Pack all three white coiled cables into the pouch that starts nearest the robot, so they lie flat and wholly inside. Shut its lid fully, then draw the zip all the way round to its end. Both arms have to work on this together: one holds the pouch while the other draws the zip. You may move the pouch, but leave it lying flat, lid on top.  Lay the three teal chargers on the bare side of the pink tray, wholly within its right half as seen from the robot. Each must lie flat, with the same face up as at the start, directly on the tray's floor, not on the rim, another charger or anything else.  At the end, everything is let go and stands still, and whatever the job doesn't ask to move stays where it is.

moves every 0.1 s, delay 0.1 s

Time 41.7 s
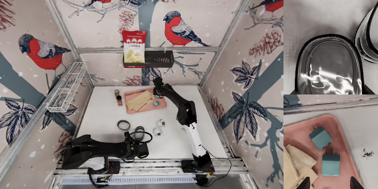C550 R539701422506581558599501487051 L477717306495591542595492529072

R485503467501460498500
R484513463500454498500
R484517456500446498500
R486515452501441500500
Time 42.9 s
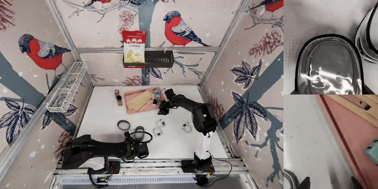C550 R533713376450586507513499599051 L477717306495591542595492529072

R492497428495437506500
R490500430494439506500
R489505436491449505500
R492507441489459504500
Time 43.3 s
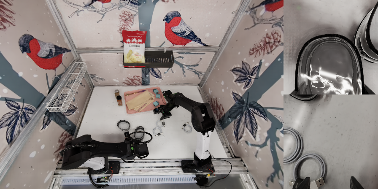C550 R529711362453587482457495590051 L477717306495591542595492529072

R496504457489474503500
R499501471489485503500
R500500480490493502500
R500502482489496502500
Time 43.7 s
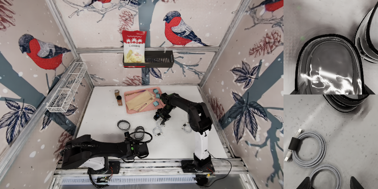C550 R528712355457586473440495580051 L477717306495591542595492529072

R499503483489498501500
R499503483489498501500
R499502485490499501500
R499499488493500501500
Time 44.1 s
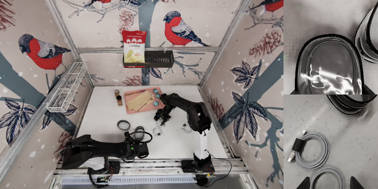C550 R528713353457585468438498578051 L477717306495591542595492529072

R499497493496500501500
R499498496
R499499498
hold
